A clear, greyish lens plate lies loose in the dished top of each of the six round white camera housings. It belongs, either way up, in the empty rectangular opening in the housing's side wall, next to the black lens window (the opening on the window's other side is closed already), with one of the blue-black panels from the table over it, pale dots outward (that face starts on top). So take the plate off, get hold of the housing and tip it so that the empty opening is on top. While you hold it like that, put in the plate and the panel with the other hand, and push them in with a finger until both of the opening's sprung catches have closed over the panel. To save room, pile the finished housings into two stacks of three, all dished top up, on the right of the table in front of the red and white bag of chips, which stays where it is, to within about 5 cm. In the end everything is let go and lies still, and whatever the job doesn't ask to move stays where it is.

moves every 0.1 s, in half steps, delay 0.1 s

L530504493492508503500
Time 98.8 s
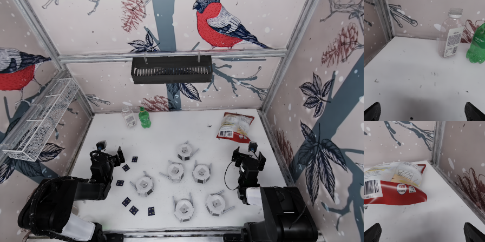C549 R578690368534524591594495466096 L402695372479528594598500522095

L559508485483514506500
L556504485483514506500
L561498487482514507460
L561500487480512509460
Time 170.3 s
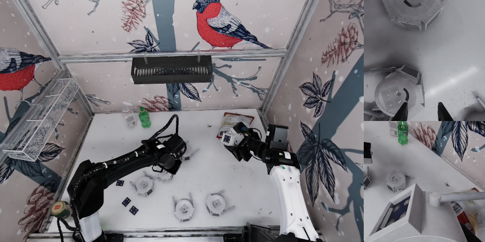C549 R548656359445552566568481571078 L483698348514596523587499451034

R540604433433498485490 L511512503503494497500
R540612430432498486490 L511510503
R538620428431496485490 L508512500
R526614428432496492490 L508512497
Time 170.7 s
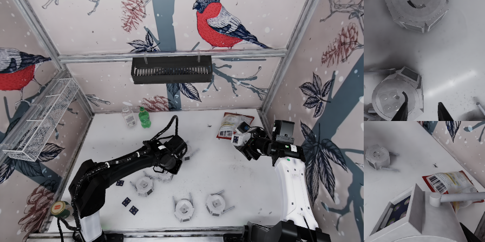C549 R561661361462566565566470569078 L483700349513596524589499455034

R525624426431494491490 L507512499
R523632425428492488490 L506508497
R511624424431492493490 L503506500
R508632421428492493490 L500504500
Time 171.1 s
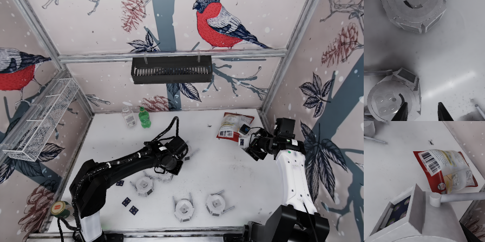C549 R571669364476577559560464572078 L484701349514596525589499455034

R505636418426490492490
R492620417432492501490
R482606415435494506490
R481612414435492503490
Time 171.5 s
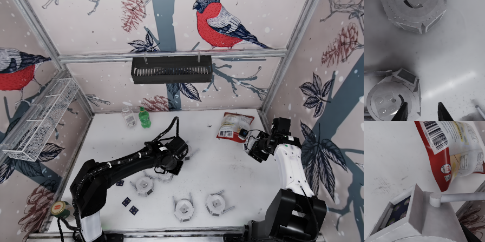C549 R578679365488586550554463576078 L484701349513596525589499455034

R481632414428488499490
R474626413428490505490
R467606406434492513490
R464584400439496516490
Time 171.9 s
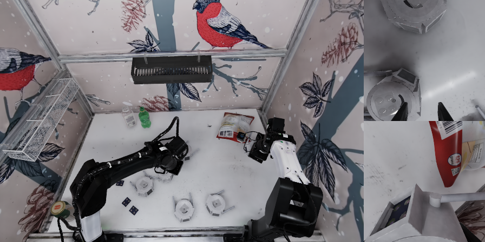C549 R581688366496590543548464580078 L484701349513596525589499455034

R464598400435492512490
R465616401428488508490
R462612398429490512490
R461592394434494516490
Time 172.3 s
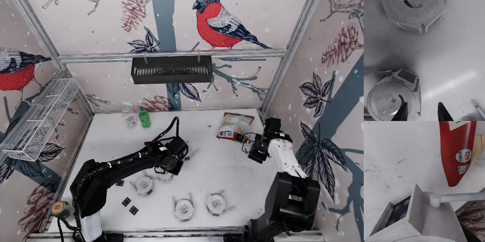C549 R582693367501593538543466583078 L484701349513596525589499455034

R462584393435494515490
R462582393436494516490
R460594393432492515490
R460592390432492515490
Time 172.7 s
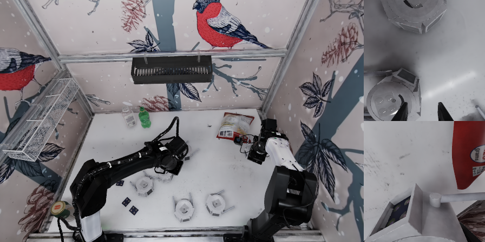C549 R583697368504594533540468586078 L484701349513596525589499455034

R460588390432492515490
R460582387434494516490
R460578387434494516490
R460574387434494516490
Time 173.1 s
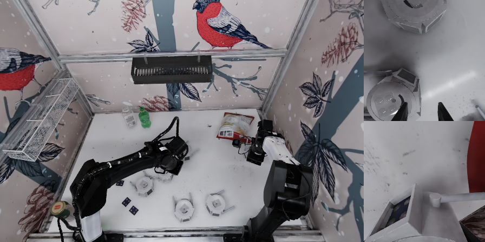C549 R583703368507596528536472589078 L484701349513596525589499455034

R458574386434494516490
R460574384432496517490
R459568382434498519490
R459560382438498520490
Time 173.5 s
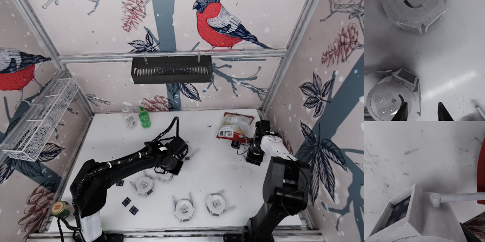C549 R583705368509596525534474590078 L484701349513596525589499455034

R457554379439498522490
R457554379439500522490
R457554379439500522490
R457554379439500522490
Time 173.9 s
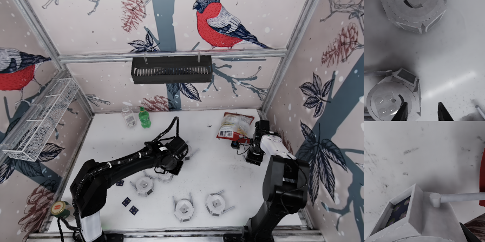C549 R584707368509597524533475591078 L484701349513596525589499455034

R457550379441500520490
R458542383444500520490
R462530390449500517490
R470522400456502516490
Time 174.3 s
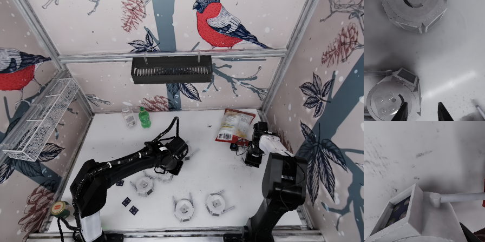C549 R582711366506598516533483593078 L484701349513596525589499455034

R477514412462502510490
R484508425468502507490
R488502438472502506490
R491502446476500504490
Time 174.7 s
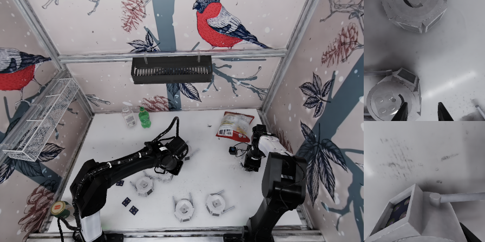C549 R580713360502600509533491594078 L484701349513596525589499455034

R491500455480500503490
R494500466486500503490
R497498475489500503490
R498498482493500501490
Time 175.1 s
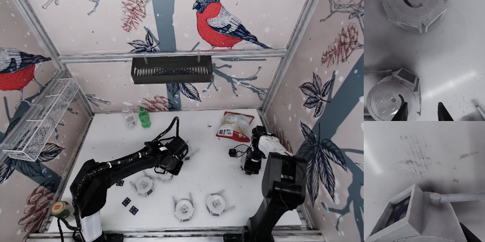C549 R579713356501600501534499594078 L484701349513596525589499455034

R499498490
hold
hold
hold
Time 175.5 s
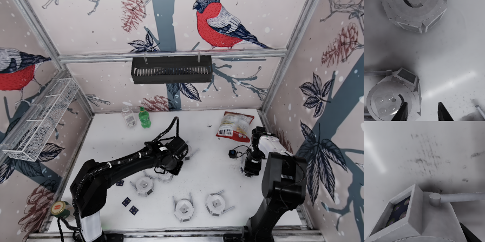C549 R578713354500600498534502594078 L484701349513596525589499455034

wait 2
R500504506 L477490500500490500500
R500510508 L458482500500484500500
R500512508 L452476500500480500500
R500514508 L451474505503480497500
R500516508 L458474509507480496500
R500516508 L463482506508482494500
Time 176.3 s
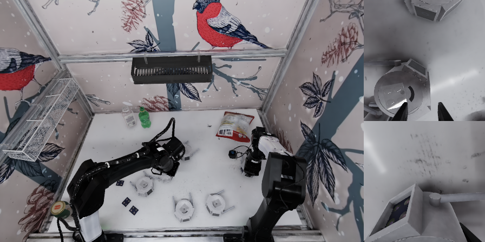C549 R578713354500600498534502594078 L479703347509597522592501460034

R500518508 L473484510508484494500
R500516508 L482482513508486491500
R501516507 L486478517510488490500
R501514507 L485478516510488490500
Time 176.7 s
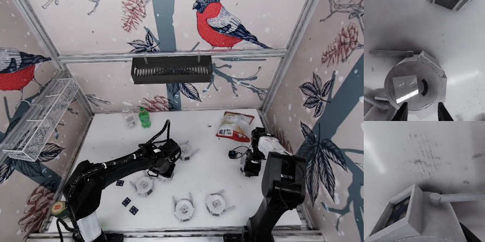C549 R578714354500600499534501594078 L473705346505597522594502466034

R500520506 L490474516510490490500
R500524506 L496472516511492491500
R500522506 L500470517511494491500
R501516507 L502470516510496493500
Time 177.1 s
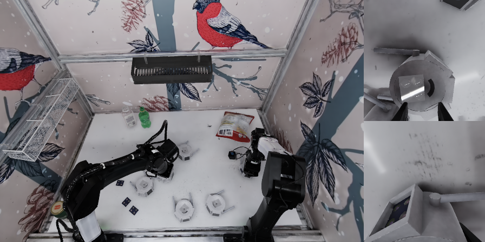C549 R578716354500600498534502594078 L472706346505597522595502468034

R500512508 L502470513508496491500
R500510508 L502470513508496491500
R500510506 L502474513508496491500
R500510506 L501482510506496494500
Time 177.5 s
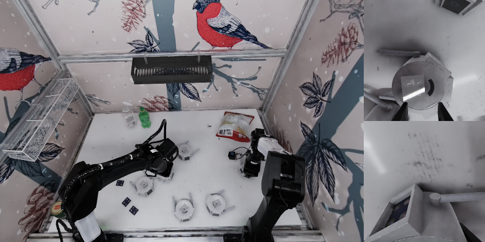C549 R578716354500600499534501594078 L472704347506597524595501469034

R500508506 L500496506
R500506503 L499504501
L500504500
L499504499
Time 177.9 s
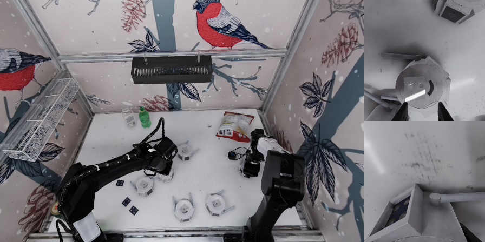C549 R578717354500600499534501594078 L472701348509596527596499471034

L499504499
L499504499
L499504499
L499504499
L499504499
L500504500
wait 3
L501512504499490501500
L500518508500482500500
L501522510500476500500
L503520511500476500500
L503520508500482500500
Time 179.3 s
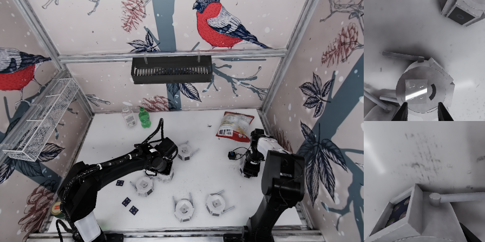C549 R578717354500600499534501594078 L471703349506596527598500478034

L503520506500488500500
L504514504
L504514501
L501516499
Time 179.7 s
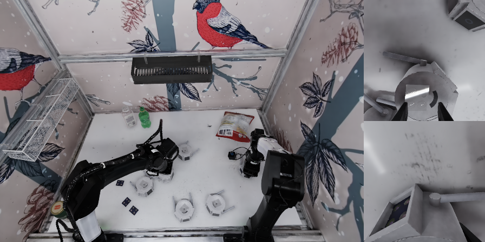C549 R578717354500600499534501594078 L472705350505596528599499484034

L500514497
L500512497
L501510499
L501510499
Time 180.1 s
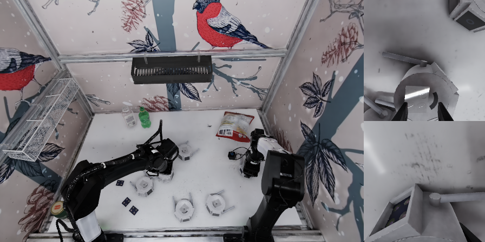C549 R578717354500600499534501594078 L472706350505596528599499485034

L500510497
L500508497
L499504499
hold
hold
